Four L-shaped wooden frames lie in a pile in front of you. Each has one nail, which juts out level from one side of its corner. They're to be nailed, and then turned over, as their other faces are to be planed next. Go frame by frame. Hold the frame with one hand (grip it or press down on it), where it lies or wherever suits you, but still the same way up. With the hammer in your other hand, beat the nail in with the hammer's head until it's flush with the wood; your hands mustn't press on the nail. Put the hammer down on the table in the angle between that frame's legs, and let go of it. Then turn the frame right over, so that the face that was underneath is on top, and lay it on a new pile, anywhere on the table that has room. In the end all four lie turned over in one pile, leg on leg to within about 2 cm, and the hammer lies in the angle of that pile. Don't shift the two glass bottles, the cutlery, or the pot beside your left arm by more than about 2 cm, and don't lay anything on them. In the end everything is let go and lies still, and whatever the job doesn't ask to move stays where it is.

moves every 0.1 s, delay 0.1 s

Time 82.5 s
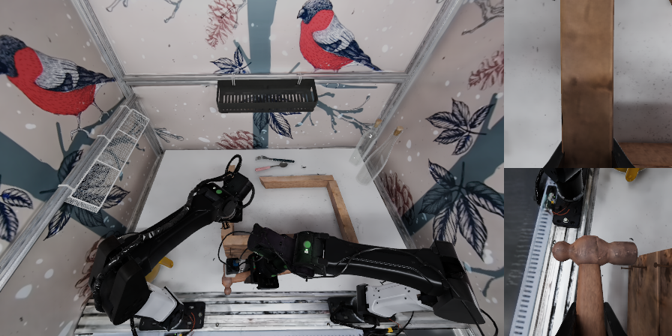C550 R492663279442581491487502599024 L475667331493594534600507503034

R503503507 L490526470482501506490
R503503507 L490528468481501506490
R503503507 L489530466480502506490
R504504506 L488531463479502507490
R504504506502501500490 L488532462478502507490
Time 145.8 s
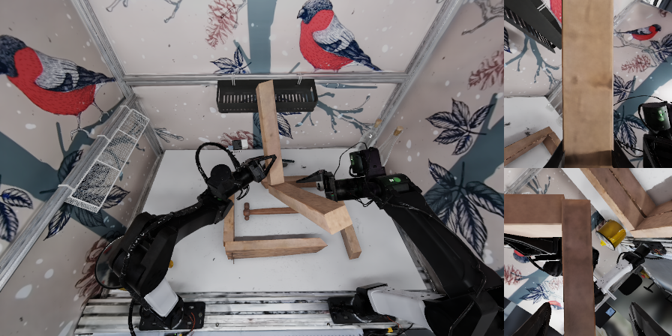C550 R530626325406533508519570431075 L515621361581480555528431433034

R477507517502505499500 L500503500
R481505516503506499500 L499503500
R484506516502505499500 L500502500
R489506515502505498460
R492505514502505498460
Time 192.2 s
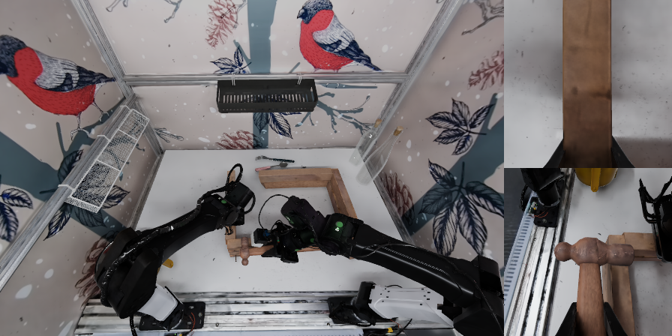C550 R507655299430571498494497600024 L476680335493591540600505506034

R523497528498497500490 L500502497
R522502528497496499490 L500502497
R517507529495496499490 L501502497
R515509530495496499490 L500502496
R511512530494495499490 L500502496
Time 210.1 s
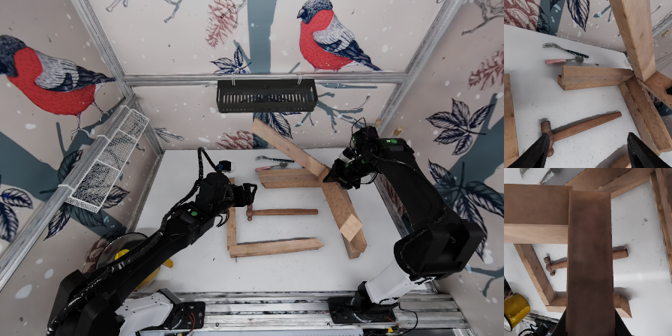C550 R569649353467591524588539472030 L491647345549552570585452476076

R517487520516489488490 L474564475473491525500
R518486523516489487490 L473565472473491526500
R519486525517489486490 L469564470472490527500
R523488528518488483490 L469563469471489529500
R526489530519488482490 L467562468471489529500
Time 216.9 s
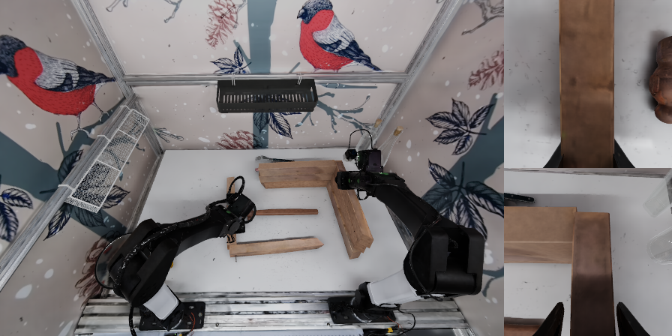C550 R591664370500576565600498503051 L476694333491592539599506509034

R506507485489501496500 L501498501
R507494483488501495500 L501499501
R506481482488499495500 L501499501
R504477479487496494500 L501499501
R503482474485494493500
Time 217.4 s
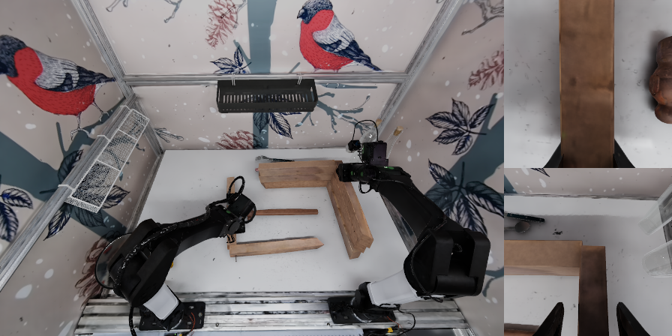C550 R590650374498572570600499504051 L476694333491592539599506509034

R500489470483491492500
R497493467482488492500
R495495467482487492500
R485504466483482492500
R476514465483478492500 L501499501
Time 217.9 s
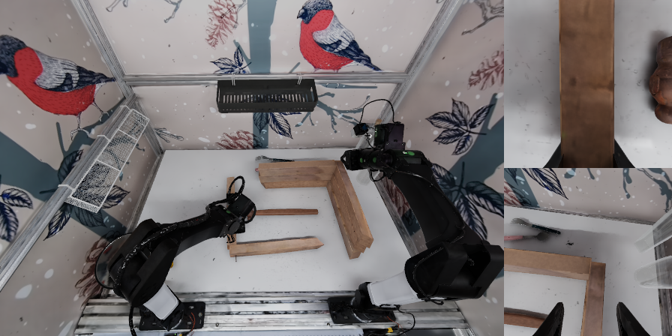C550 R587632372491569571598496517051 L476694333491592539599506509034

R468534465483476493500
R462543468483475494500
R460549471484475495515
R461553473485476495515
R462552475487476494508
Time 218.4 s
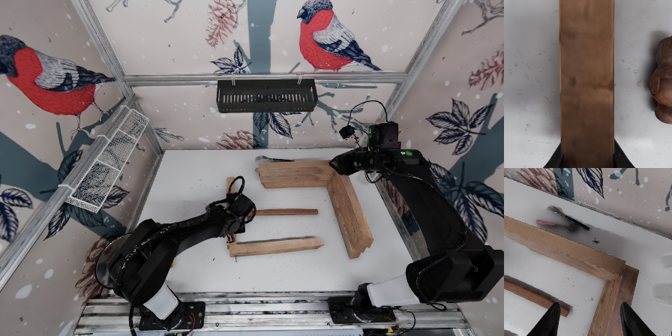C550 R571636366471572563589496545065 L476694333491592539599506509034

R462550476488476494500
R462547477489476494500
R463548478489476494500
R464553478489476494500
R464558478488476494500
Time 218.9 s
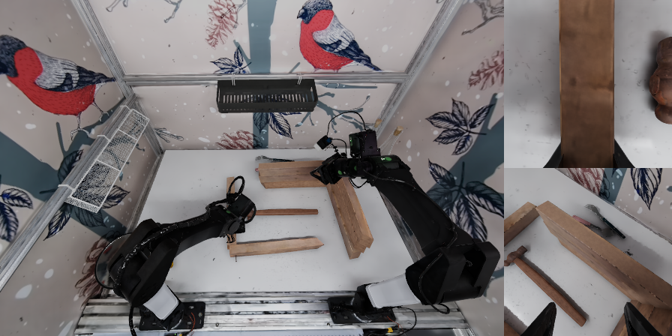C550 R554642363453570554573496568065 L476694333491592539599506509034

R464561477487476493500
R464560477488476493500
R465559476488477493500
R466559475489477493500
R466559474489477493500
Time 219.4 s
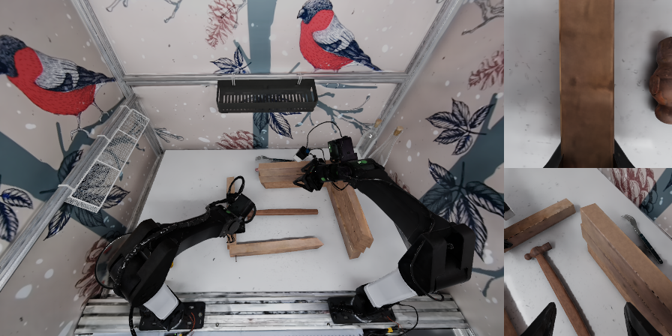C550 R538651361439569540551496586065 L476694333491592539599506509034

R467559474489477493500
R467559473489477493500
R468559472490477492500
R468557472490476492500
R469554473491477492500
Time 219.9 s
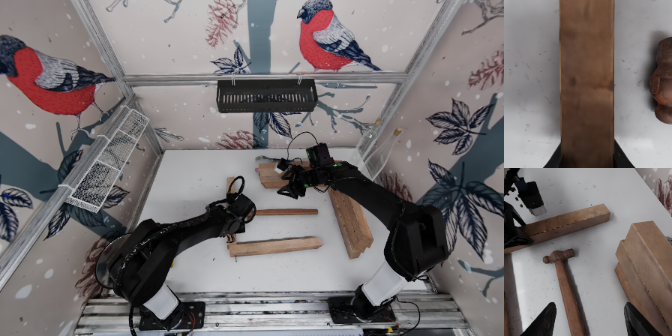C550 R521661357430568522526496597065 L476694333491592539599506509034

R481545478492483492500
R485543479492485492500
R487541479492486492500
R486543479492486492500
R490543478491488491500
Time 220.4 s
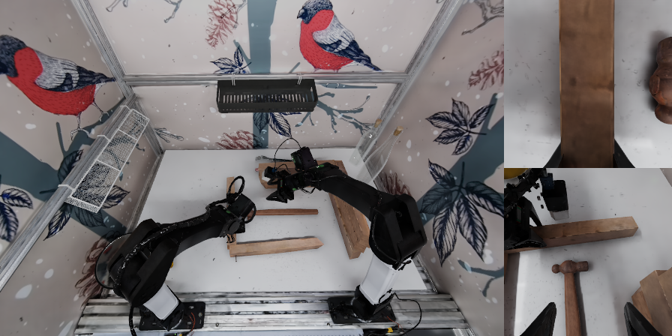C550 R512666355426566512510494599065 L476694333491592539599506509034

R497544479490491490500
R502543481491493490500
R504543482490494490500
R504544481490495490500
R505546479489495489500
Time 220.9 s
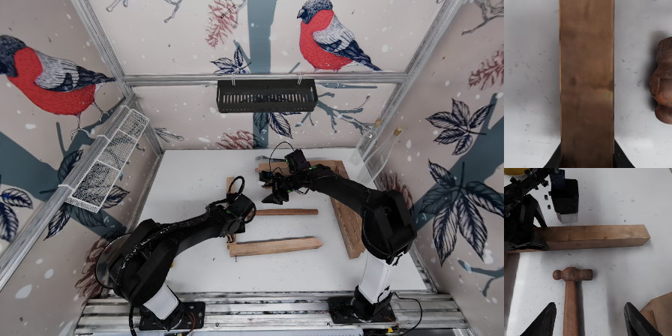C550 R508669355424565507502492600065 L476694333491592539599506509034

R505547479489495489500
R506549477488495489500
R507549477488496488500
R509547476488497488500
R510545476487497488500
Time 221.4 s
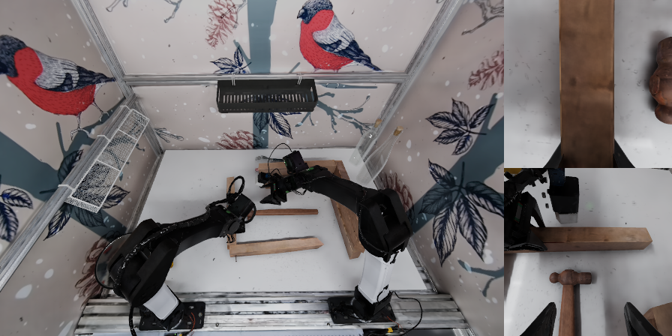C550 R506671355423564507500490599065 L476694333491592539599506509034

R511544477487497487500
R511543477487497487500
R511543477487497487500
R511539478487498488500
R512528481489499490500
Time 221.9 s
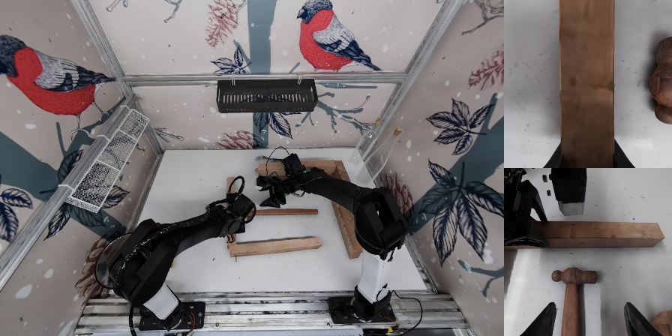C550 R506678353426567502497494600065 L476694333491592539599506509034

R511517486492500492500
R508509490495500495500
R506505493496501496500
R504503495497501498500
R502500497
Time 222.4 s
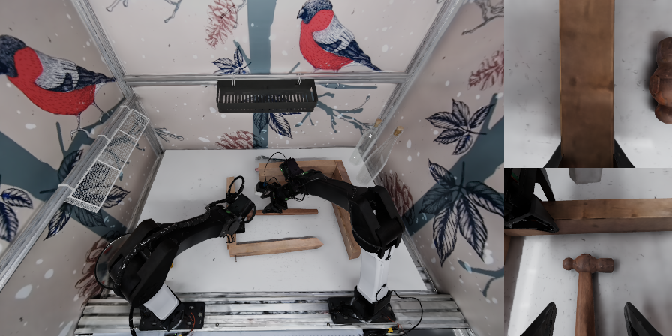C550 R508682349430572497497501600065 L476694333491592539599506509034

hold
R499497500
R499497501
R499497501
R499497501
R499497501
R499497501
R499497502
R498496502
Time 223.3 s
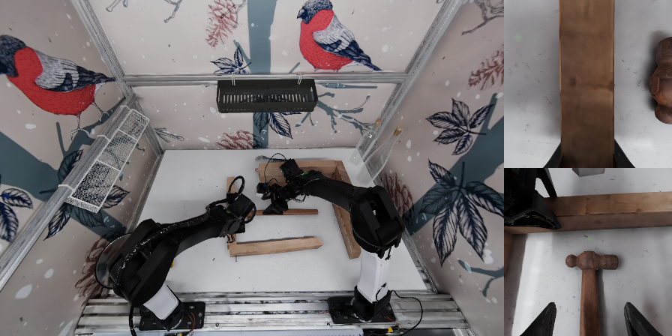C550 R509683349431572497497502600065 L476694333491592539599506509034

R499497501
R499497501
R499497501
R499497500
R499497500
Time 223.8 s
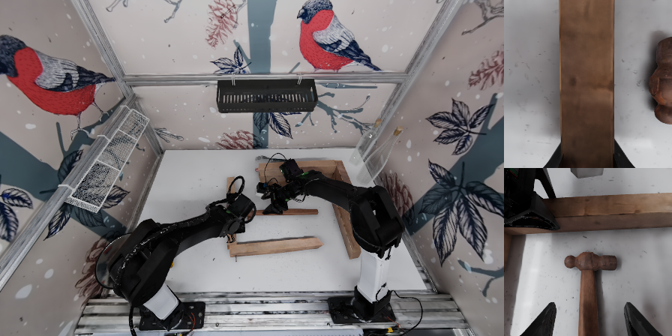C550 R509683349430572497498501600065 L476694333491592539599506509034

R498511501500498500500
R497525502
R497537501
R499550499
R500547497498498499500
R499536499
R498522501501498501494
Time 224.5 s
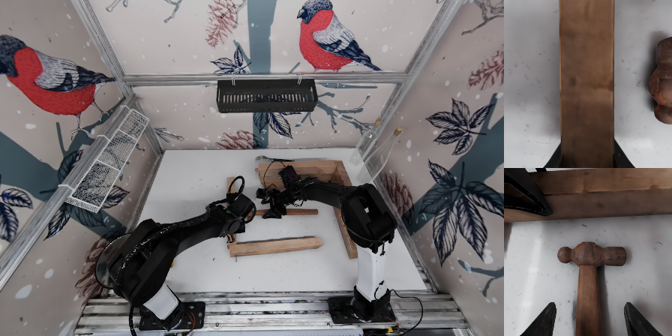C550 R509694349431572496497502600065 L476694333491592539599506509034

R498515501501498501494
R499514499500498500491
R500515497498498499494
R500515496498498499491
R501513496497498499494
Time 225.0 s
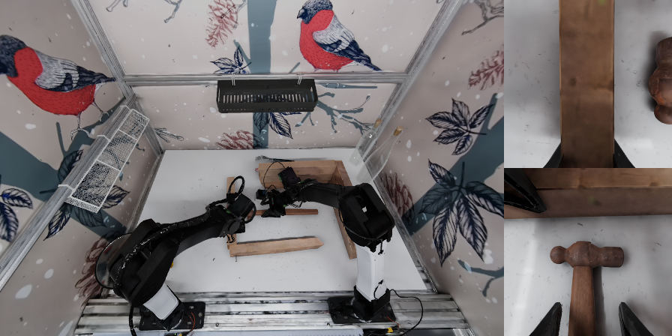C550 R508696350430572498497500600052 L476694333491592539599506509034

R500508497499499500491
R500502498499499500494
R500500500500500500491
R499499500500500500494
R500499500500500500490
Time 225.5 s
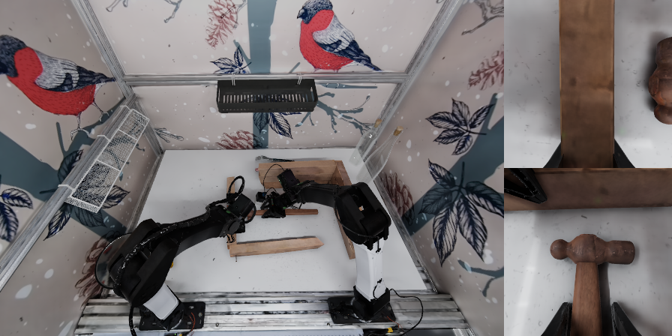C550 R508698349430572496496501600038 L476694333491592539599506509034

R500499500500500500493
R500499501500500500465
R500499500500500500468
R500499501500500500476
R500499501500500500476
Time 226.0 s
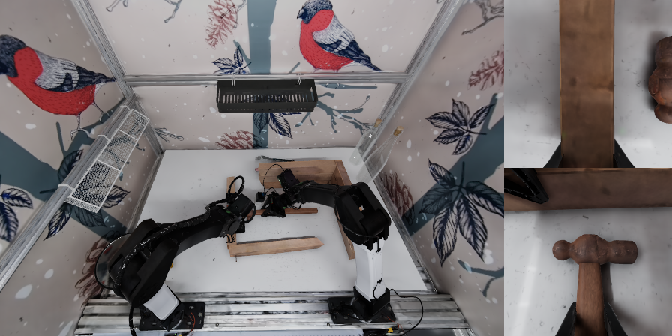C550 R508698349430572496495502600024 L476694333491592539599506509034

R503484502500500500476
R505469502
R508457502
R506459504
R502461506505501503490
R500465510507501504490
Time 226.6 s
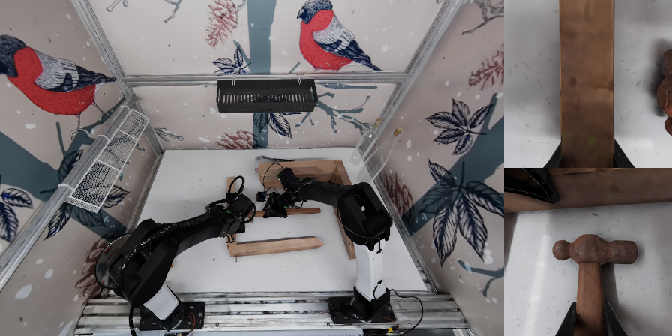C550 R510696346433574490494508600024 L476694333491592539599506509034

R499469511507501505490
R506461503507500505490
R513452495507499505490
R516450490506498504490
R518457479504497503490
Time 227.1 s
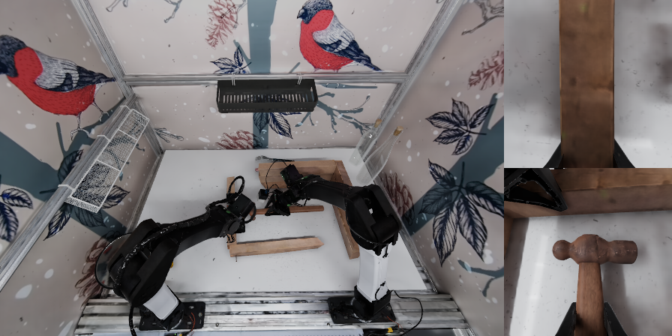C550 R513686345432573494494503600024 L476694333491592539599506509034

R519467470501496502490
R518474461499495501490
R516474458499495502490
R510475457500496503490
R507477455500496503490
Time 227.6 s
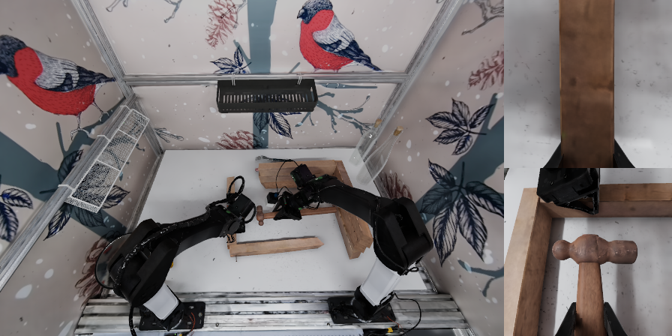C550 R520677332434575491491503600024 L476694333491592539599506509034

R500481453500496503490
R495484452499495502490
R492488453499496502490
R490491456
R487494458499499501490
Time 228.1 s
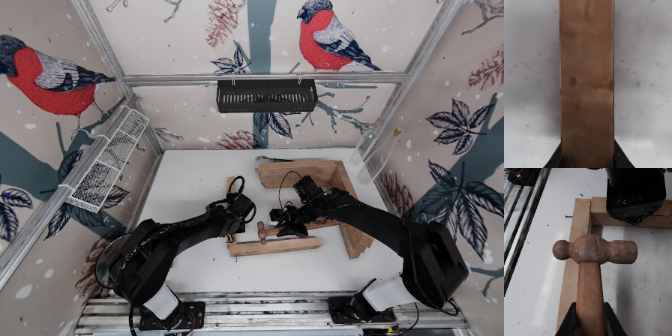C550 R519673315434574486483504599024 L476694333491592539599506509034

R483495461
R478495466501500502490
R476496468
R473496471502501503490
R471496473502502503490
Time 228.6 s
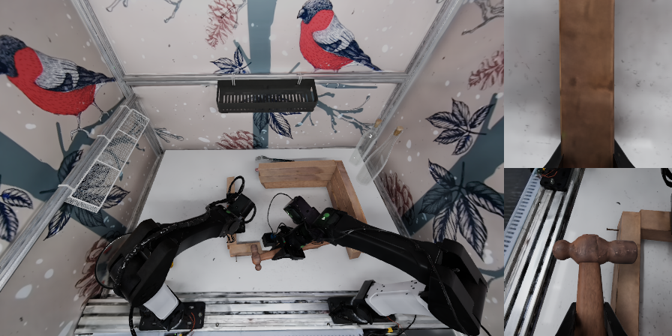C550 R513674296438575480477507597024 L476694333491592539599506509034

R469497475502502504490 L499503497498500501490
R467499477502503504490 L498505493497501501490
R466505479502503505490 L496511486493501502490
R466510484502503505490 L494515480490501503490
R472510493502504504490 L493516479489501503490
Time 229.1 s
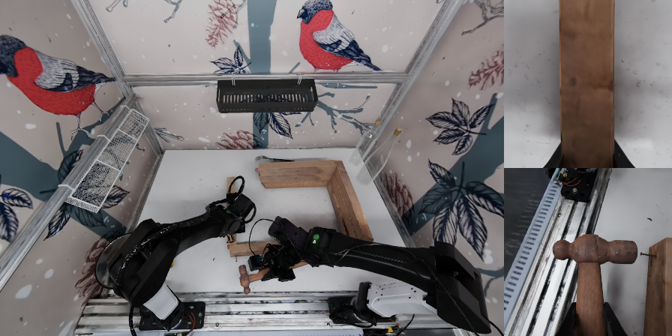C550 R503677282440576476472508596024 L476694333491592539599506509034

R475511499502504505490 L490520472486502504490
R476509502503503506490 L487523466484502505490
R477509501503502507490 L487526462481502506490
R479508500503501506490 L485528458480502507490
R482503501503502506490 L484528458480502507490
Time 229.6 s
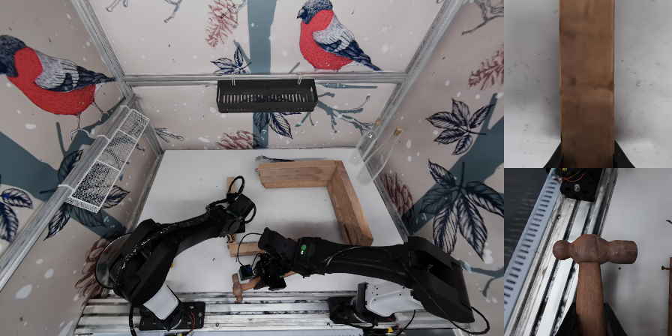C550 R498685278442578476473510596024 L476694333492592539599506509034

R484501504503502507490 L484528459480502507490
R486501505503502507490 L484528459480502506490
R488504505503502506490 L484528459480502506490
R489505505502502506490 L484528459480502506490
R489503505502502506490 L484528459480502506490
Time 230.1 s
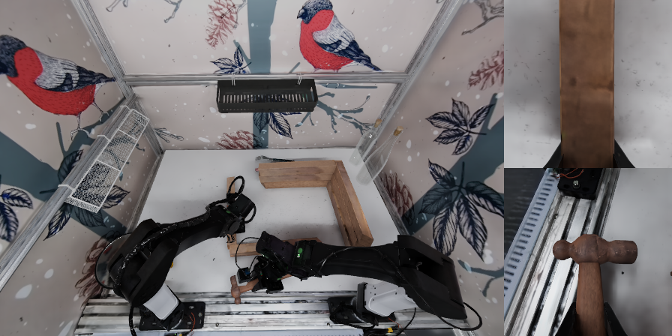C550 R497688277441577476473509596024 L476694333492592539599505509034

R489501505502502506490 L485527460480502506490
R488499505502502506490 L485527460480502506490
R488498505503502506490 L485527460480502506490
R489497505502502506490 L485527461480502506490
R490497504502501506490 L485527460480502506490
